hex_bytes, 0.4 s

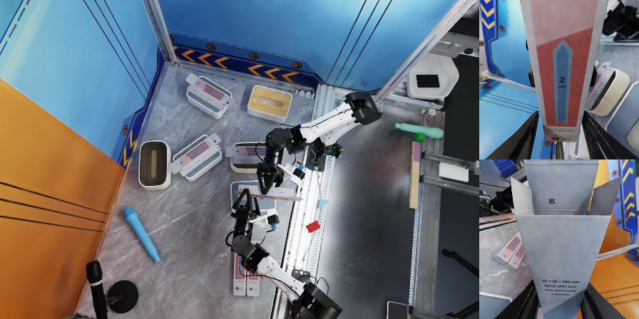R 90 1030 193, -21 1 -98, -39 -92 7, 48. L 32 1052 190, 18 0 98, 38 92 -7, 62. Camera 1299, 0 96 29, 100 0 0

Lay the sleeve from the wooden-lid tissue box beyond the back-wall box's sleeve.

7F77F97FE8017F48139A48008027F97F47F880394C
